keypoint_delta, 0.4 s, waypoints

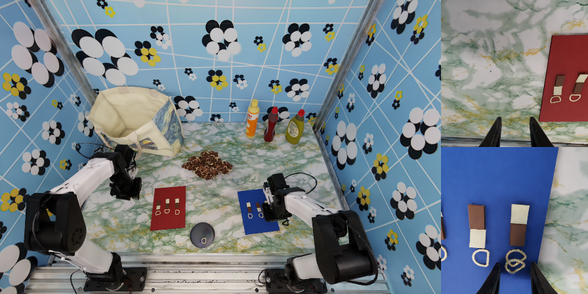R 199 868 348, -6 99 16, 98 3 18, 31. L -353 792 395, 0 100 -1, 100 0 9, 31. Camera 886, -1 77 63, 100 1 0

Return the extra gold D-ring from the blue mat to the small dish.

R501499501518499505479499498 L500501501503499499494499498
